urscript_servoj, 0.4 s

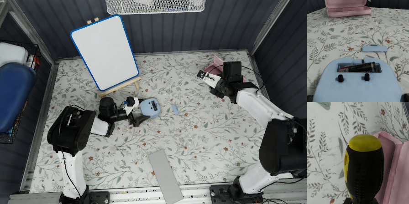R joints 1 103 70 -17 2 -59, 470 -291 105, 63 -1 -78, 67 -50 55, 16. L joints -16 128 48 59 57 18, 387 51 37, 28 -94 -18, -96 -28 1, 87. Camera 19 10 836, 45 0 -89, -5 -100 -2
servoj([0.0238, 1.7992, 1.2213, -0.3011, 0.0386, -1.0292]) # right
rq_move(208) # right
servoj([-0.2713, 2.2332, 0.8360, 1.0282, 0.9941, 0.3148]) # left
rq_move(3) # left

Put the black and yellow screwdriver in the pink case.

servoj([0.0302, 1.9604, 1.3948, -0.3387, 0.2168, -0.8975]) # right
rq_move(255) # right
servoj([-0.2742, 2.2320, 0.8245, 1.0234, 0.9986, 0.3226]) # left
rq_move(33) # left
